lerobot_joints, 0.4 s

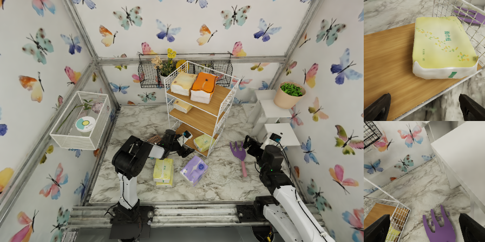R joints 3 39 22 -1 10 29, 296 -318 196, 94 -11 -32, -25 -88 -41, 89. L joints -29 113 49 27 30 18, 369 18 42, 37 -77 -52, -89 -45 4, 84. Camera -118 60 878, 63 0 -77, -1 -100 -1
{"right_j1.pos": 3.3, "right_j2.pos": 38.9, "right_j3.pos": 21.5, "right_j4.pos": -1.4, "right_j5.pos": 9.7, "right_j6.pos": 29.4, "right_grip.pos": 100, "left_j1.pos": -28.6, "left_j2.pos": 113.0, "left_j3.pos": 49.1, "left_j4.pos": 27.0, "left_j5.pos": 30.4, "left_j6.pos": 17.9, "left_grip.pos": 94}

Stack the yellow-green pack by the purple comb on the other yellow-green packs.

{"right_j1.pos": 3.3, "right_j2.pos": 38.9, "right_j3.pos": 21.5, "right_j4.pos": -1.4, "right_j5.pos": 9.7, "right_j6.pos": 29.4, "right_grip.pos": 100, "left_j1.pos": -30.1, "left_j2.pos": 109.9, "left_j3.pos": 46.4, "left_j4.pos": 29.6, "left_j5.pos": 27.4, "left_j6.pos": 16.2, "left_grip.pos": 100}
